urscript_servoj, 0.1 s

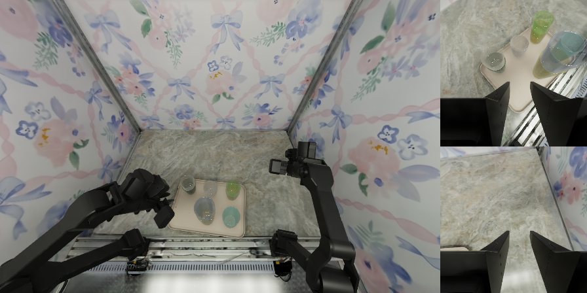R joints -10 67 65 -54 1 0, 292 -357 211, 55 -11 -83, -18 -98 1, 29. L joints -47 51 65 -70 1 1, 141 149 240, 37 -42 -83, -75 -67 1, 28. Camera -49 -45 795, 63 0 -78, 0 -100 0
servoj([-0.1701, 1.1622, 1.1306, -0.9408, 0.0127, 0.0051]) # right
rq_move(170) # right
servoj([-0.8285, 0.8843, 1.1282, -1.2162, 0.0103, 0.0100]) # left
rq_move(172) # left

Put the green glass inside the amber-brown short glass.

halt
